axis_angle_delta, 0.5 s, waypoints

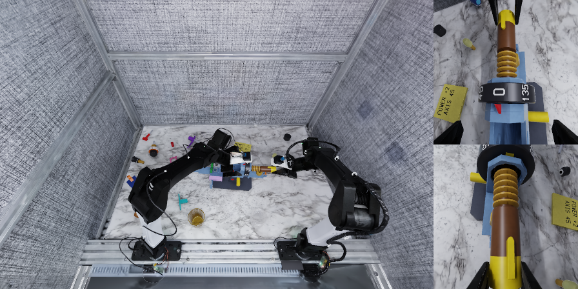R 317 -220 141, 21 70 -69, 97 -7 23, 30. L 320 -49 173, 14 -70 -70, -96 7 -27, 89. Camera -132 55 878, 63 0 -78, 0 -100 0

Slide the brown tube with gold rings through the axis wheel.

right position: 0.0 1.5 -0.1; rotation: 0.27 0.22 -0.94 0.6; gripper: 1.6
left position: 0.0 0.0 0.0; rotation: -0.53 0.58 -0.62 0.1; gripper: 8.9
